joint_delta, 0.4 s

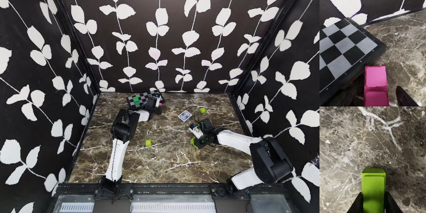R joints 25 87 42 -26 -3 -10, 271 -174 34, 28 18 -94, 55 -83 1, 31. L joints -22 133 85 12 0 1, 561 81 39, 74 -31 -59, -38 -92 1, 59. Camera -136 81 884, 64 -1 -77, 0 -100 2

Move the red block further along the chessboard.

R500500500500500500486 L500500501501500500460
